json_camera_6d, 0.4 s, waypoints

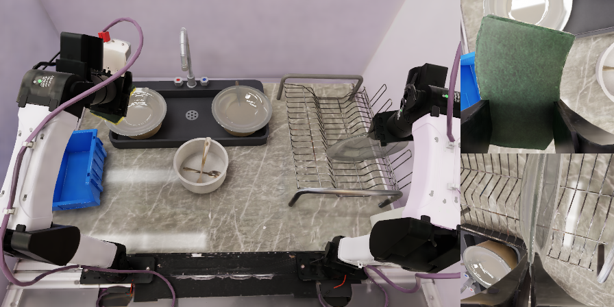R 379 -49 715, 25 15 96, 4 98 -17, 4. L -288 -127 670, -8 -24 97, 96 24 14, 53. Camera 860, 2 -51 -86
{"right": {"position": [0.379, -0.049, 0.715], "rotation": [0.967, -0.085, -0.240, 0.044, 0.984, -0.171], "gripper": 0.004}, "left": {"position": [-0.288, -0.127, 0.670], "rotation": [0.269, -0.940, -0.211, 0.960, 0.243, 0.141], "gripper": 0.053}}

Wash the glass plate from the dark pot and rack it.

{"right": {"position": [0.377, -0.044, 0.716], "rotation": [0.968, -0.086, -0.235, 0.041, 0.981, -0.190], "gripper": 0.000}, "left": {"position": [-0.288, -0.127, 0.670], "rotation": [0.273, -0.939, -0.211, 0.959, 0.248, 0.139], "gripper": 0.030}}
